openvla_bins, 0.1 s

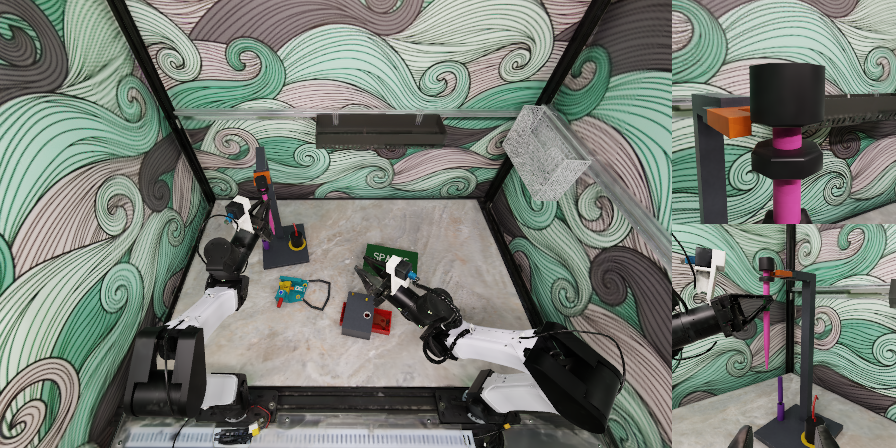R 66 99 706, -76 -62 19, 62 -60 50, 33. L -182 -57 754, 38 -87 32, 92 31 -26, 11. Camera 879, 0 -64 -77

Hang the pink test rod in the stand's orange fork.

128 128 128 128 128 128 92 128 127 129 128 128 128 0
